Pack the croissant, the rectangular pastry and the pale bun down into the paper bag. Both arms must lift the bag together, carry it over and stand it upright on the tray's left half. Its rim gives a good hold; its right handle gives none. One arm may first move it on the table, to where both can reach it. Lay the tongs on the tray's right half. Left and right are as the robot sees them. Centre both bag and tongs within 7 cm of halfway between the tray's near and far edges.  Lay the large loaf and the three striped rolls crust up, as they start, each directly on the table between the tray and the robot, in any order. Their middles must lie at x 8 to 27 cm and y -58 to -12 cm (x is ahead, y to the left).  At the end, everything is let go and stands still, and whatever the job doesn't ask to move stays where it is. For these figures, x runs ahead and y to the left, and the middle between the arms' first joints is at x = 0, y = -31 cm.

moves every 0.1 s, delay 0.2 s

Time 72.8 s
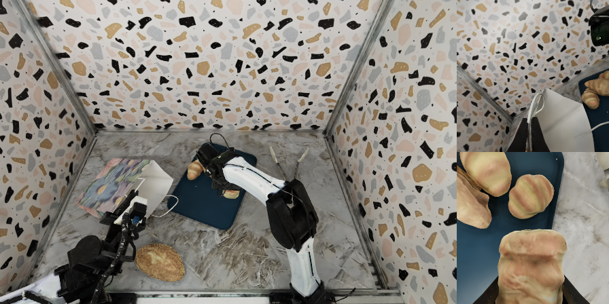C549 R509693379520589542598484486054 L440648341509493599580559497004

R500504499
R500504500
R500504500
R500504500
R500504500
R500504500
R500503500
R500503500
R500503500
R500503500
R500503500
R500503500
R500503500
R500503500
R500503500
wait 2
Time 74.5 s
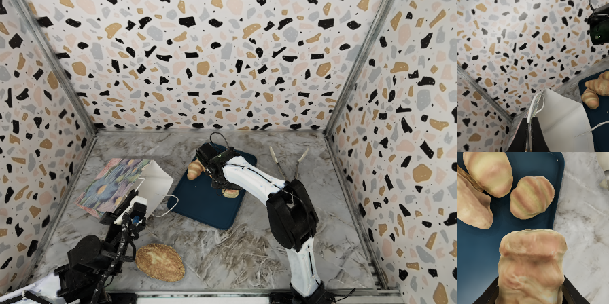C549 R509693380520589541598484486054 L440648341509493599580559497004

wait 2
R495496496501499503500
R490492491502498505500
R476480479505494513500
R464466468508491521500
R450445460512488530500
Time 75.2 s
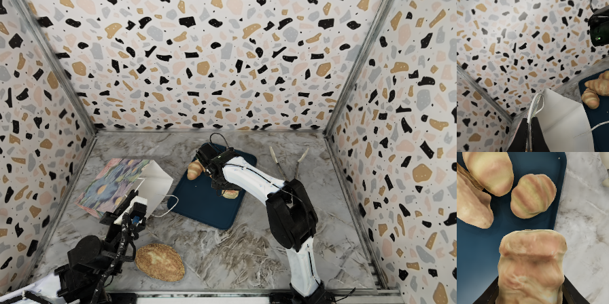C549 R508695379519589541598485486054 L440648341509493599580559497004

R441430460515487536500
R438427462515487539500
R438432463514486540500
R437440464513486540500
